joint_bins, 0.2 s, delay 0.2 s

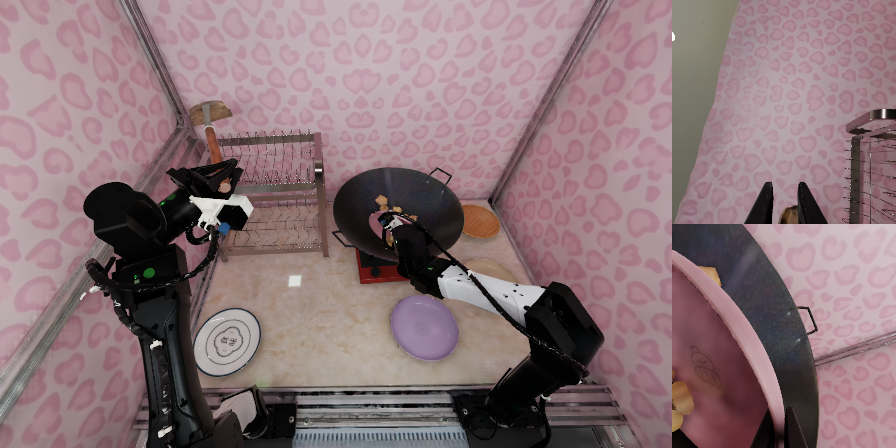R joints 36 95 62 10 53 -38, 438 -150 235, 92 -30 -24, 2 -59 81, 6. L joints 19 68 91 -6 60 70, 315 261 564, 75 -65 13, 3 -17 -99, 18. Camera -96 80 871, 66 0 -75, -3 -100 -3

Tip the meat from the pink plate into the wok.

133 128 123 152 133 107 0 128 128 128 128 128 128 0
